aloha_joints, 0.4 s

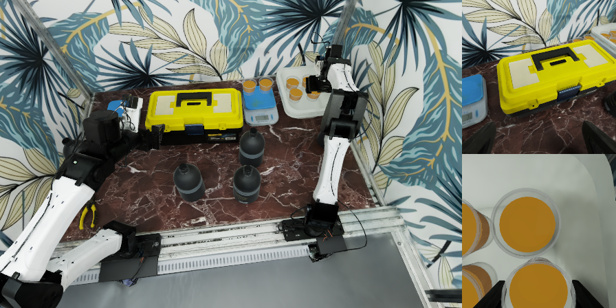R joints -18 139 125 -47 -6 -11, 567 -459 74, 47 -3 -88, -7 -100 0, 63. L joints -24 50 52 -29 -1 0, 289 184 279, 82 -33 -47, -38 -93 0, 86. Camera -181 -28 852, 51 -4 -86, -10 -99 -2
[-0.416, 0.875, 0.910, -0.502, -0.024, -0.007, 0.96, -0.311, 2.422, 2.176, -0.824, -0.106, -0.199, 0.71]

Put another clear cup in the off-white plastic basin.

[-0.416, 0.875, 0.910, -0.502, -0.024, -0.007, 0.96, -0.303, 2.422, 2.175, -0.823, -0.102, -0.191, 0.65]
